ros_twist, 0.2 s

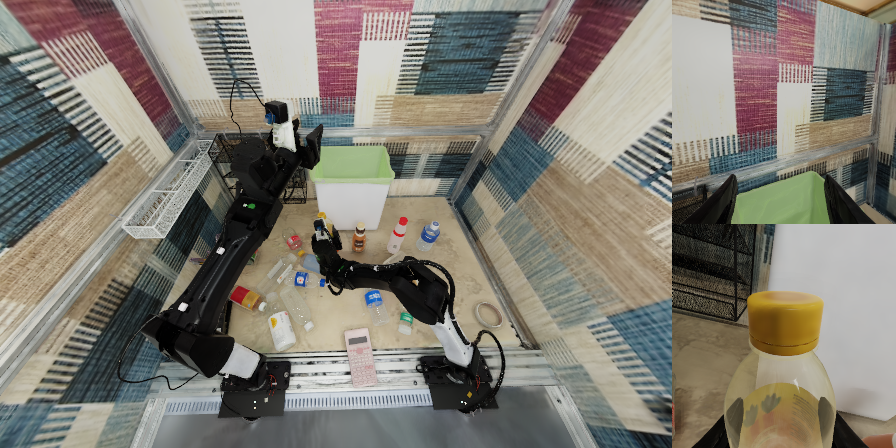R 447 88 148, 99 4 -14, 6 -98 21, 54. L 445 112 553, 85 -44 28, -45 -89 -2, 61. Camera -44 56 795, 62 -1 -78, -3 -100 -1

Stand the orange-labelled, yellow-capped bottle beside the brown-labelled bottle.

right_twist: {linear: {x: 0.000, y: -0.004, z: -0.111}, angular: {x: 0.12, y: -0.08, z: -0.01}}
right_gripper: {position: 0.047}
left_twist: {linear: {x: 0.000, y: 0.000, z: 0.000}, angular: {x: 0.00, y: 0.00, z: 0.00}}
left_gripper: {position: 0.060}
